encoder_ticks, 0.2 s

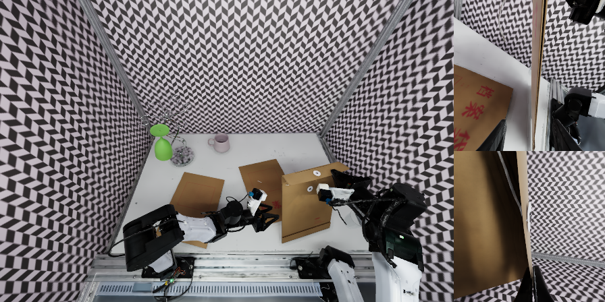R joints -23 33 46 -29 -35 -100, 253 -306 305, 94 22 -25, 25 5 97, 2. L joints -62 95 32 55 16 -28, 167 -106 155, 20 -97 -12, -82 -23 52, 50. Camera -42 66 798, 63 1 -78, 0 -100 -1
1783,2428,2569,1716,1649,911,2,1340,3124,2413,2677,2228,1728,50

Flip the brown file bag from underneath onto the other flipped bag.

1783,2428,2569,1716,1649,911,0,1327,3144,2434,2677,2215,1735,50
